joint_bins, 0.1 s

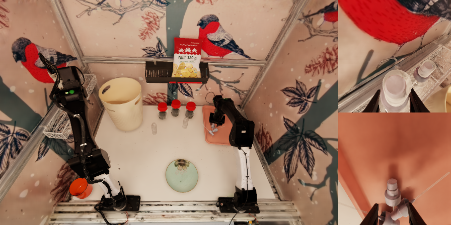R joints 5 144 130 -71 1 20, 502 -267 46, 8 -2 -100, -27 -96 0, 39. L joints 26 98 121 -53 -25 -13, 376 560 438, 51 74 -45, 81 -58 -4, 36. Camera -153 78 916, 66 -1 -75, 1 -100 3

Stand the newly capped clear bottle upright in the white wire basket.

128 128 124 132 128 128 108 128 123 114 137 128 127 37
